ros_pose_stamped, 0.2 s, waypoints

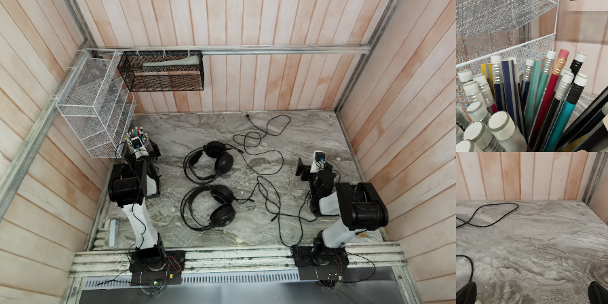R 366 -327 99, 97 -10 -21, -9 -100 3, 94. L 459 422 118, 91 42 -1, 42 -91 0, 94. Camera -192 46 986, 57 -1 -82, -3 -100 0
right_pose: {position: {x: 0.3655, y: -0.3268, z: 0.0985}, orientation: {x: 0.777, y: -0.025, z: 0.628, w: 0.041}}
right_gripper: {position: 0.0936}
left_pose: {position: {x: 0.4587, y: 0.4215, z: 0.1182}, orientation: {x: -0.694, y: -0.151, z: -0.688, w: 0.153}}
left_gripper: {position: 0.0936}

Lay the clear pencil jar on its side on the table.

left_pose: {position: {x: 0.4605, y: 0.4193, z: 0.1099}, orientation: {x: -0.705, y: -0.145, z: -0.679, w: 0.145}}
left_gripper: {position: 0.0717}
